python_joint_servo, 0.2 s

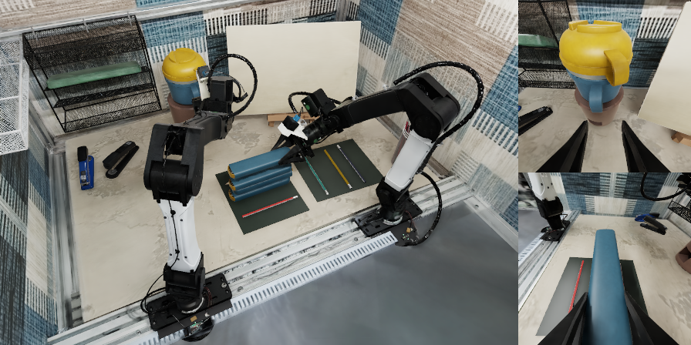R joints 20 85 43 -10 -58 -53, 254 -64 124, 2 91 -41, 100 1 7, 47. L joints -35 103 74 7 -32 -13, 482 77 212, 94 -1 -34, 0 -100 1, 45. Camera -382 294 851, 61 -28 -74, -42 -91 0
right.servo_j([0.348, 1.477, 0.744, -0.179, -1.015, -0.924])
right.gripper.move(0.047)
left.servo_j([-0.607, 1.799, 1.289, 0.121, -0.567, -0.230])
left.gripper.move(0.045)

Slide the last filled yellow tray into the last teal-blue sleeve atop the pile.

right.gripper.move(0.001)
left.servo_j([-0.599, 1.800, 1.290, 0.129, -0.600, -0.224])
